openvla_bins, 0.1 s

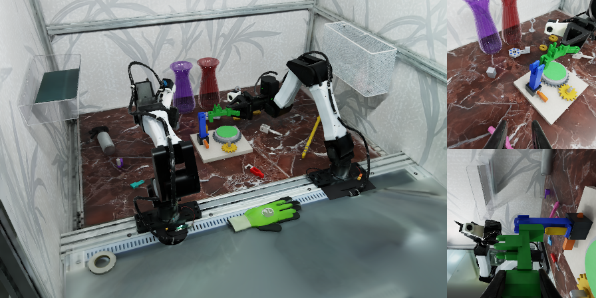R 22 -150 1420, -90 26 -35, 0 79 61, 32. L -170 -114 1229, 29 -12 95, 95 19 -26, 26. Camera 861, 0 -80 -60

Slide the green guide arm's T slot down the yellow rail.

126 129 128 128 128 128 0 128 128 128 128 128 128 71
